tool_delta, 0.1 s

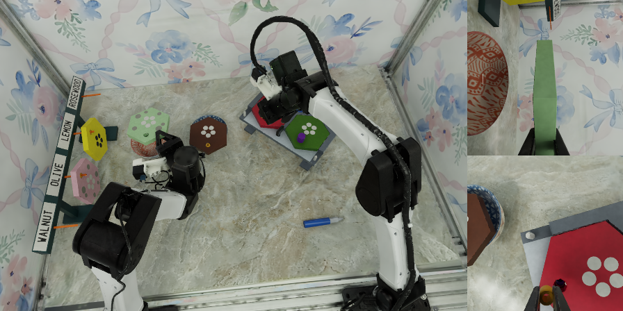R 72 718 517, -38 86 35, 80 11 59, 12. L -222 718 442, -57 10 81, -4 -99 9, 15. Camera 853, -2 88 47, 100 2 0

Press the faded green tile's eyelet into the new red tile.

R503500495500502500488 L504484500500505498485
